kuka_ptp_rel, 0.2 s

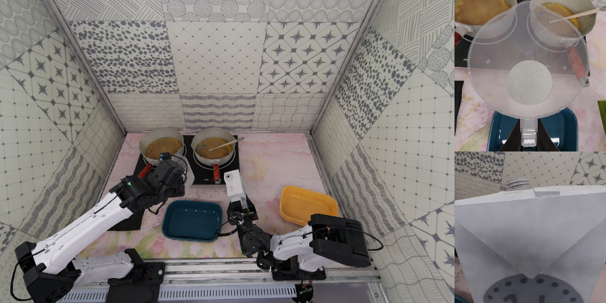R joints 78 80 15 72 69 -21, 212 -81 199, 99 13 3, 12 -96 25, 50. L joints -45 67 70 -59 -24 -42, 248 151 245, 63 -9 -77, 2 -99 13, 13. Camera -127 -21 890, 63 -2 -78, -2 -100 1

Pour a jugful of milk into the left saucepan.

R: GRIP(6.3)
L: PTP_REL {A1 8.88, A2 8.08, A3 10.17, A4 -1.86, A5 3.39, A6 -2.04}
L: GRIP(0.0)
